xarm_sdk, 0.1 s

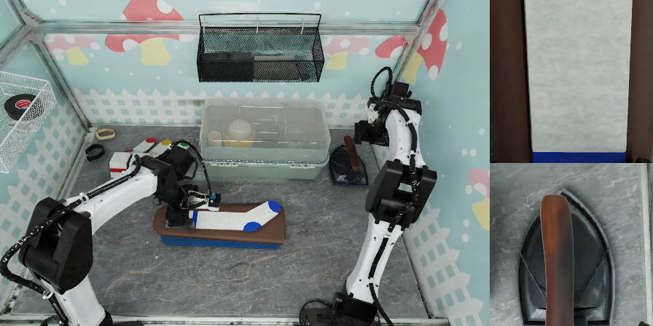R 493 -478 166, 39 -5 -92, -14 -99 0, 66. L 295 83 93, -1 -29 -96, -99 11 -2, 76. Camera -114 -30 871, 61 -6 -79, -7 -100 2
right.set_servo_cartesian([492.9, -478.1, 166.1, -179.8, -23.1, -8.3])
right.set_gripper_position(600)
left.set_servo_cartesian([294.7, 82.7, 93.2, -178.6, -16.5, -96.9])
left.set_gripper_position(689)

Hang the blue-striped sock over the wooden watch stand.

left.set_servo_cartesian([291.2, 81.5, 79.7, -180.7, -16.3, -95.8])
left.set_gripper_position(682)
